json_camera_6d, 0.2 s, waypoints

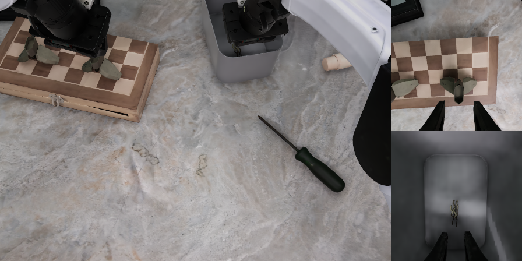R 91 -176 719, -9 10 99, 98 -17 10, 22. L -169 -136 620, 8 18 98, 96 27 -12, 36. Camera 630, 2 -44 -90
{"right": {"position": [0.091, -0.176, 0.719], "rotation": [-0.178, -0.981, 0.080, 0.980, -0.169, 0.101], "gripper": 0.022}, "left": {"position": [-0.169, -0.136, 0.620], "rotation": [0.284, -0.947, 0.153, 0.956, 0.266, -0.124], "gripper": 0.036}}

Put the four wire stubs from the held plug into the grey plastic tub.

{"right": {"position": [0.094, -0.211, 0.633], "rotation": [-0.157, -0.985, -0.071, 0.981, -0.164, 0.104], "gripper": 0.022}, "left": {"position": [-0.179, -0.131, 0.545], "rotation": [0.285, -0.945, 0.162, 0.956, 0.267, -0.123], "gripper": 0.036}}
